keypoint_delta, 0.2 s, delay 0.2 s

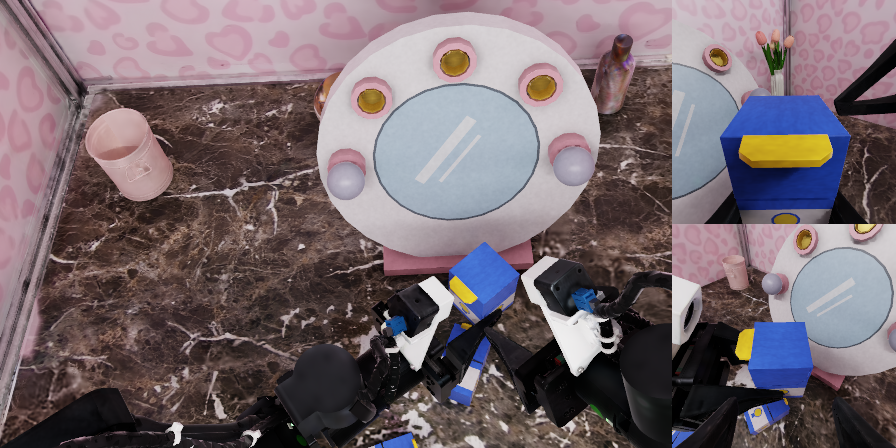R 93 633 236, -53 42 74, 81 -2 59, 70. L 49 676 269, 79 0 61, 61 0 -79, 46. Camera 856, -12 87 47, 99 13 0

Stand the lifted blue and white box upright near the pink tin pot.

R504498494491486501498486507 L500500500497501503502501496
